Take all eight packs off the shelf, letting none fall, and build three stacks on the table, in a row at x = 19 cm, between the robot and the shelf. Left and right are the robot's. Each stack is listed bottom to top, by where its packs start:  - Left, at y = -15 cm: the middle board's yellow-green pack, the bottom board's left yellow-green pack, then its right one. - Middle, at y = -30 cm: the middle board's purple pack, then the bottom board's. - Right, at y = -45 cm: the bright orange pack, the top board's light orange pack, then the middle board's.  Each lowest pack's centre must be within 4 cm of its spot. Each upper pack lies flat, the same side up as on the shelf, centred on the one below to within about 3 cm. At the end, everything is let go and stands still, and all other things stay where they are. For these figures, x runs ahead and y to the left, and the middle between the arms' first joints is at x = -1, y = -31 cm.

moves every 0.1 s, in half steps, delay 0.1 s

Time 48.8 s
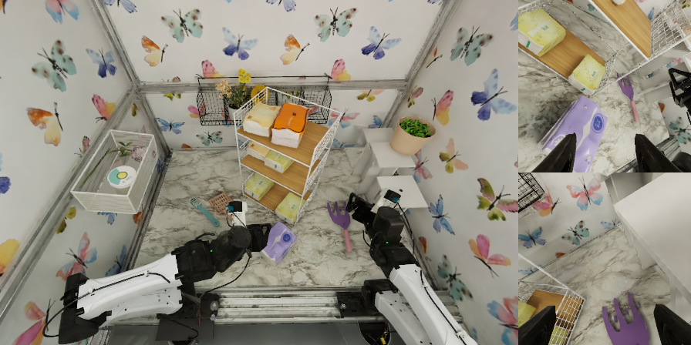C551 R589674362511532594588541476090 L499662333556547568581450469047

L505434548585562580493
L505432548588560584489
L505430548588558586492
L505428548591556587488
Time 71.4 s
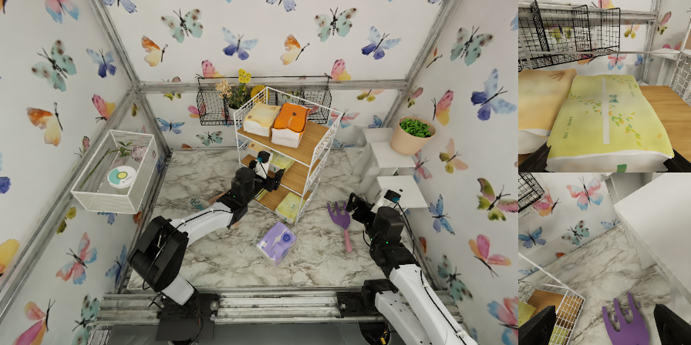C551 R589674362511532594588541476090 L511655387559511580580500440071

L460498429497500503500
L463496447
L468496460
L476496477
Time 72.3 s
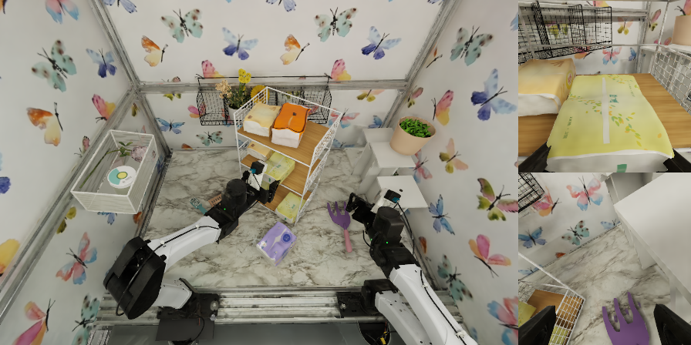C551 R589674362511532594588541476090 L506655375561513579579500439071

L486496493
L491498498
L496498501
L499498502
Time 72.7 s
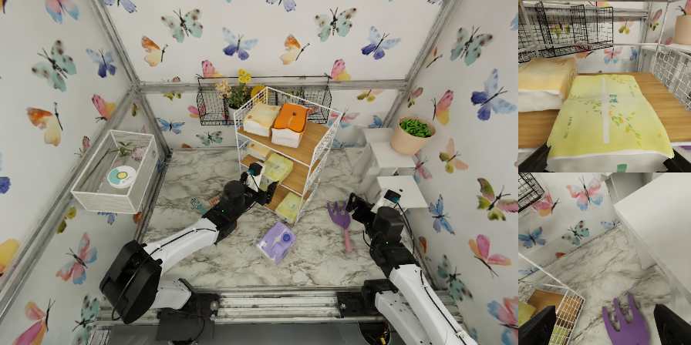C551 R589674362511532594588541476090 L505655374560513579580500440071

L498496500
L498498500
L498498500
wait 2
L500498500501500498519
L500498500501500498519
L500498500500500500512
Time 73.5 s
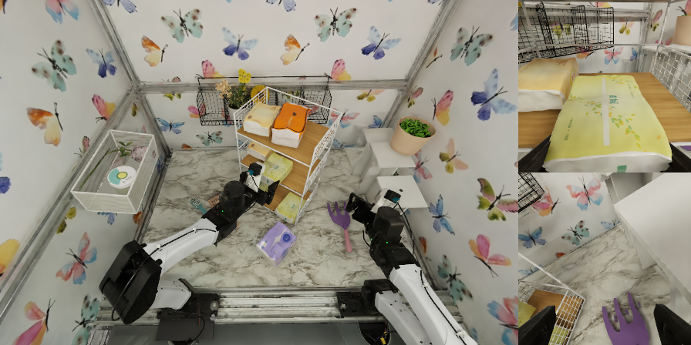C551 R589674362511532594588541476090 L505654374560512580580500440089

hold
L502508501
L502508501
L504512507491500506500
L507516511484500510500
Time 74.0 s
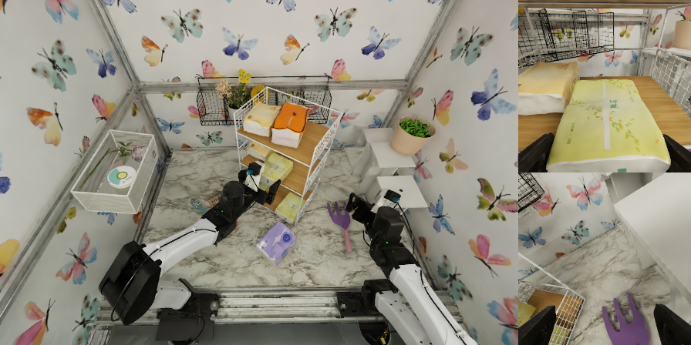C551 R589674362511532594588541476090 L505654374559512580580500440089

L512520516475498516500
L515522521470498522500
L518534522467498524500
L515548521463498527500
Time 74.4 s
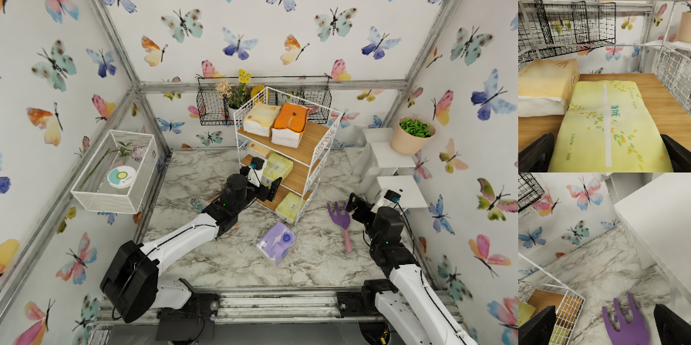C551 R589674362511532594588541476090 L506652376558520579581500441089

L512550516469498524500
L511544512474498519500
L508536506482498512494
L507526504488500509494
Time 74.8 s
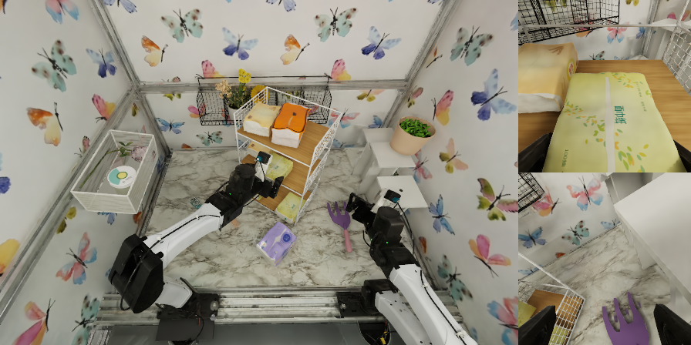C551 R589674362511532594588541476090 L508656379555535576581500442087

L505520503493500506488
L505518503493500506488
L505518505493500506488
L503516505495500505488
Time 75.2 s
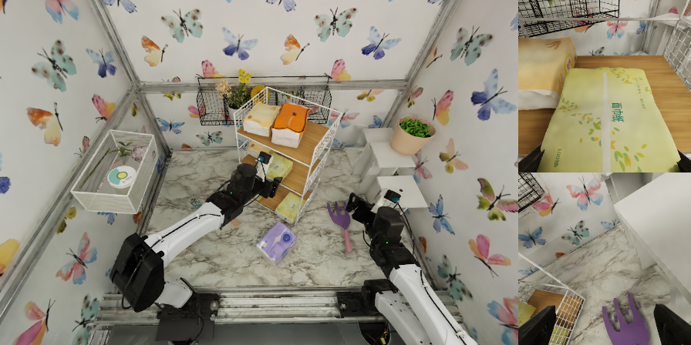C551 R589674362511532594588541476090 L508657379554537575581500442073

L503516503495500503488
L502516501495500503488
L502516500495500503494
L500516500497500503494
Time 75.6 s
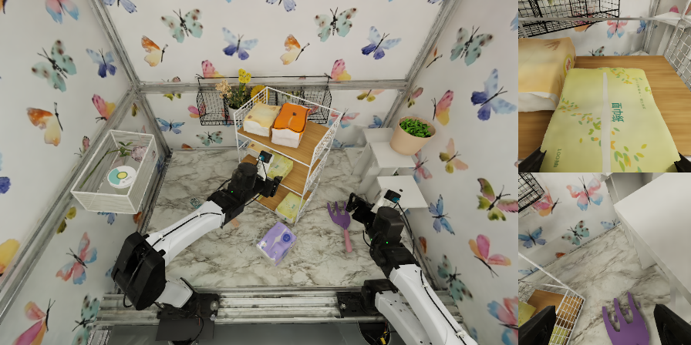C551 R589674362511532594588541476090 L508657379554537575581500442073

L500516498497500503494
L500514498497500503504
L491504488
L484492477
L480480470498500500500
L475470463500500500500
L480474468
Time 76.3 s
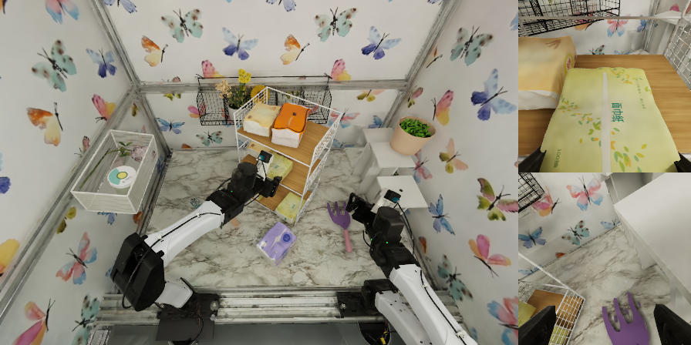C551 R589674362511532594588541476090 L507656378553539575581500442073

L487476479
L492476485505500497500
L495476489507500494500
L495476489507500494500
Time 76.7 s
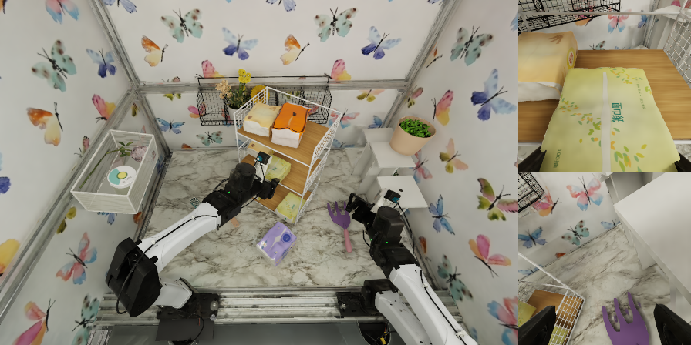C551 R589674362511532594588541476090 L506656376553541574582500442073

L495476489507502494500
L496476491507502494500
L499476496507502494500
L502478500507502494500
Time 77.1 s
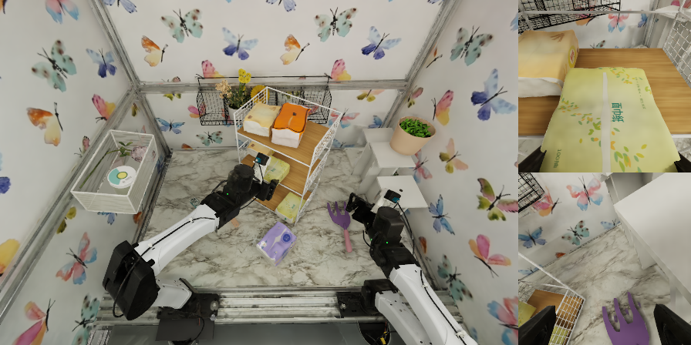C551 R589674362511532594588541476090 L505656375553541575582500442073

L504478501507502494500
L505478503507502494500
L505480503505500497500
L505480503505500497500
L503482503505500497500
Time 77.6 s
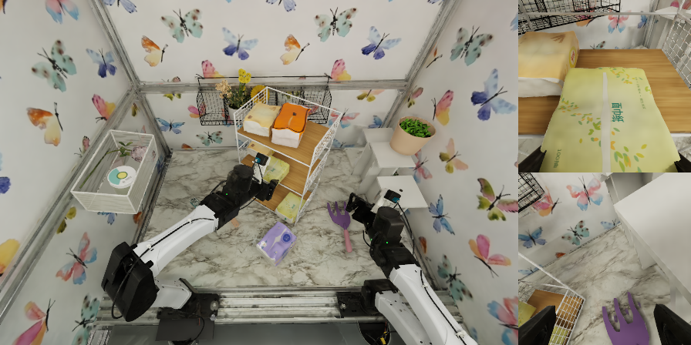C551 R589674362511532594588541476090 L505655374553540575582500442073

L503484503
L503486503
L502490501
L500492502
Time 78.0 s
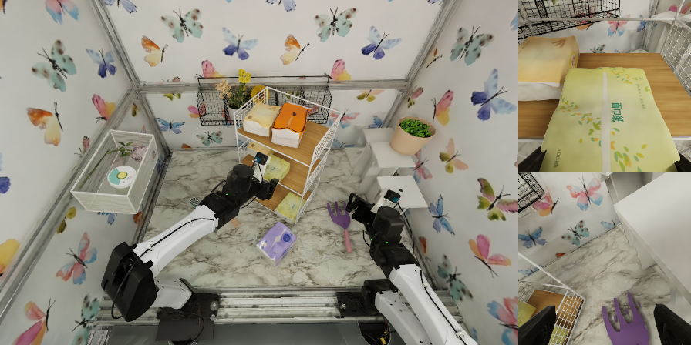C551 R589674362511532594588541476090 L505654375553538575582500442073

L500494500
L500494500
L500494500
L500494500
L502496500
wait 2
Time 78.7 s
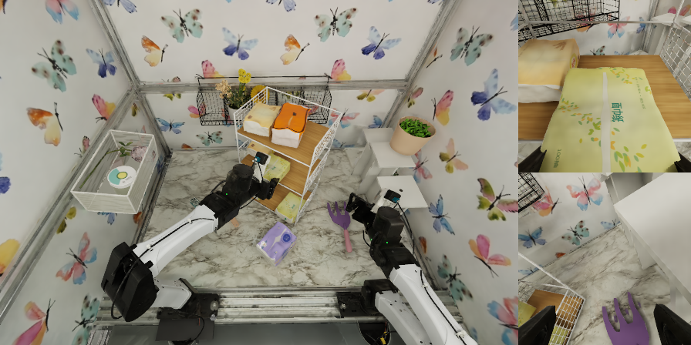C551 R589674362511532594588541476090 L505653375554538575581500442073

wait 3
L488522486493500504500
L477542473488500509500
L458546446486500510500
L443554425484498512500
L430552406484498512500
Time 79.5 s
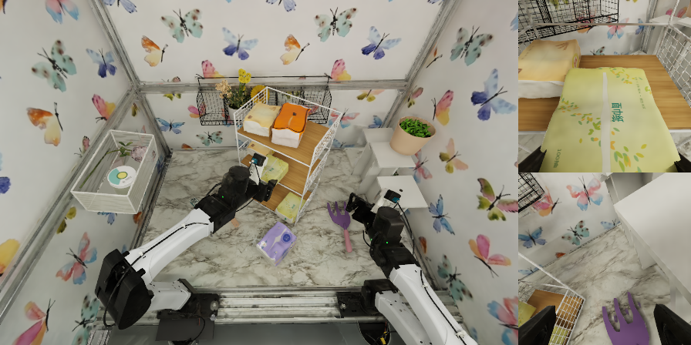C551 R589674362511532594588541476090 L501653369554538575581500442073

L424544397488496511500
L426546415492488508500
L431554436492478508500
L439582459493464506500
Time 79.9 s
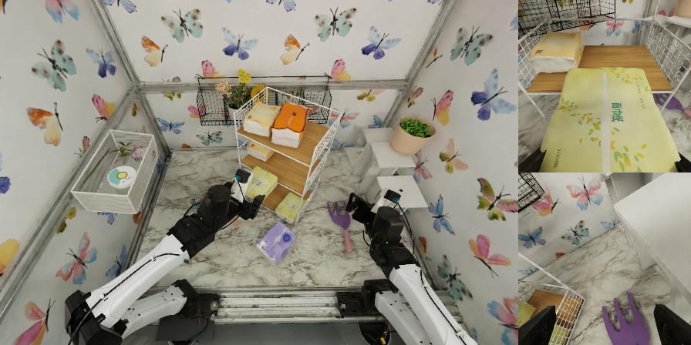C551 R589674362511532594588541476090 L490650353554534577582500443073

L441604469495454503500
L436626466495446503500
L430624463496440501500
L424622459498436500500
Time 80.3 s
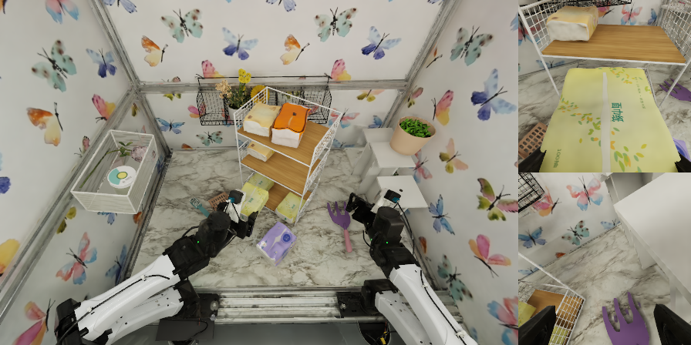C551 R589674362511532594588541476090 L485665344540537584590500457073

L417626456500434502500
L415628455501436504500
L410628452503436505500
L418606460505444505500
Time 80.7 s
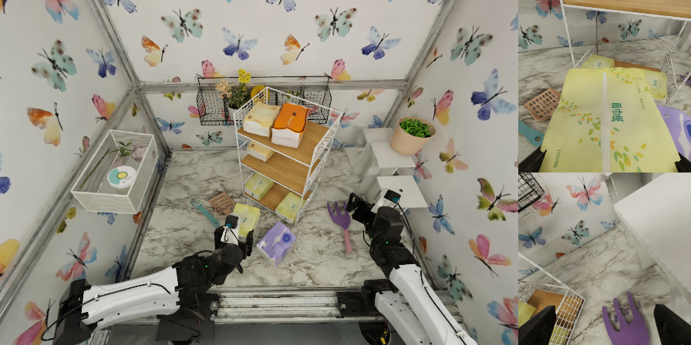C551 R589674362511532594588541476090 L481679335526537589596496473073

L428588466507450504500
L432578473507456504500
L439572476509462504500
L453570483511470502500
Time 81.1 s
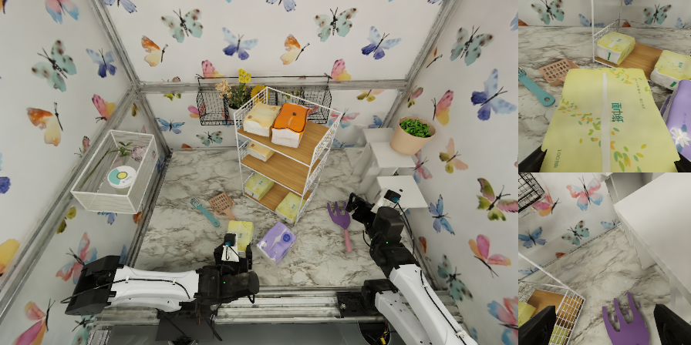C551 R589674362511532594588541476090 L477697327509541591600495492073

L465570490512478499500
L471568499513486501500
L474566504514492505500
L465552506516496515500
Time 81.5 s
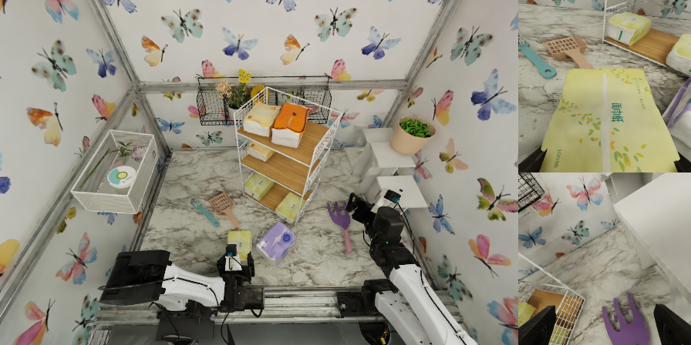C551 R589674362511532594588541476090 L477707325504542590600490500073

L456540506516498523500
L455518509516498523500
L453506509516498523500
L453498509514498525500
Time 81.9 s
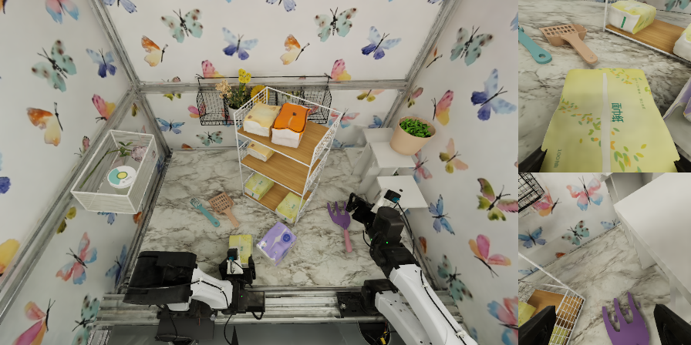C551 R589674362511532594588541476090 L478714325504542591599488501073

L449496510515498527500
L449498510515498529500
L449498510515498529500
L453496509513500528500
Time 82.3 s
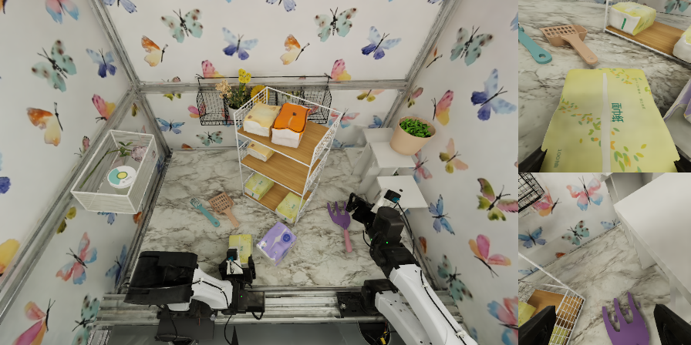C551 R589674362511532594588541476090 L476715325503540592600491501073

L465494506509500520500
L479492505506500515500
L490494502504500509500
L496496501
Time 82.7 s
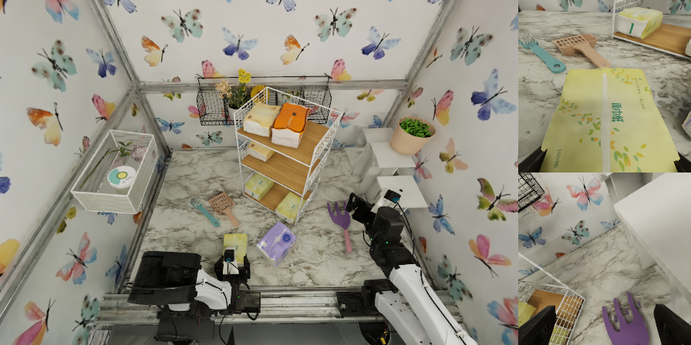C551 R589674362511532594588541476090 L472714326500536593600499501073

hold
hold
hold
hold
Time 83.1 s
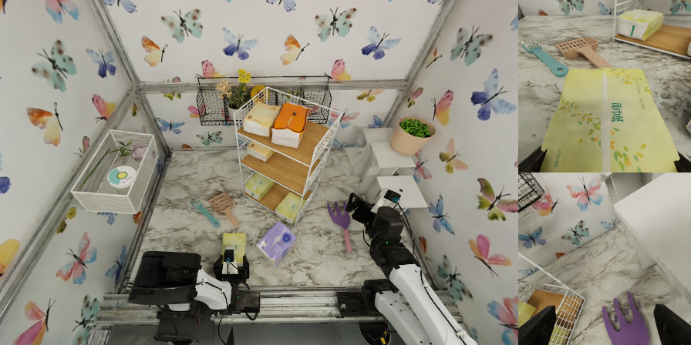C551 R589674362511532594588541476090 L472714326499536593600500501073

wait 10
L502506501
L503510503
L501514504
L497516505498498500500
L493512504498498500517
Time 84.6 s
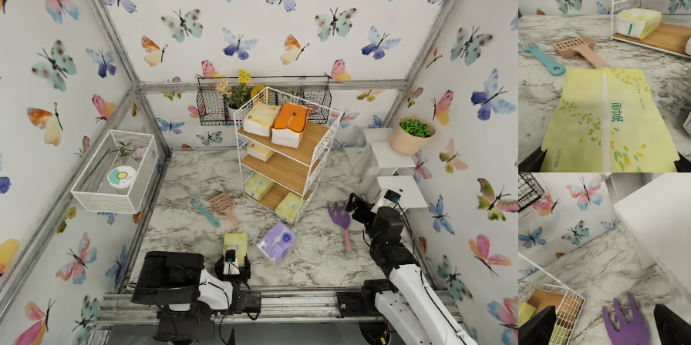C551 R589674362511532594588541476090 L473715326500536593600500500073

L490510502499498502517
L492506502498498500511
L492506502
L492506502
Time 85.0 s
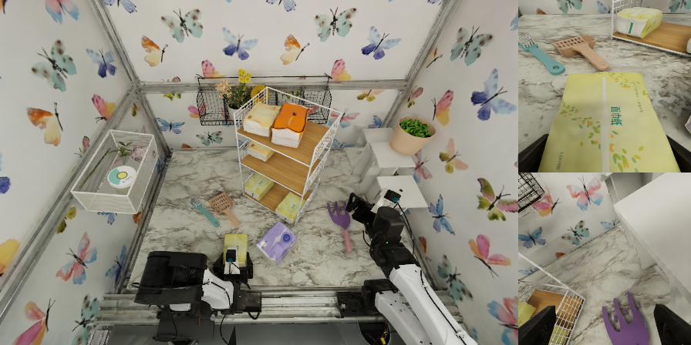C551 R589674362511532594588541476090 L473715326499536593600501501089

L492506500
L487504487489498505500
L481502474479496507500
L480492460471494507500
